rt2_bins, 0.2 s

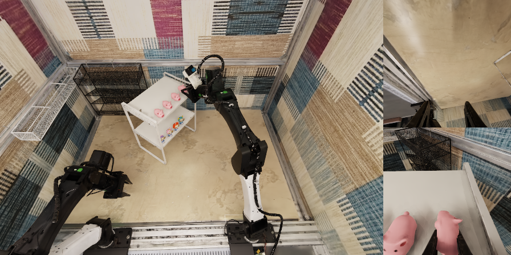R 549 -40 356, 57 74 -36, 79 -62 -1, 21. L 162 212 148, 12 -42 -90, 98 -7 16, 41. Camera -117 -60 898, 63 -1 -78, -3 -100 -1

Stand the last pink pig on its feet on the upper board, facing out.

0 128 128 125 128 128 128 215 128 128 128 128 128 128 138
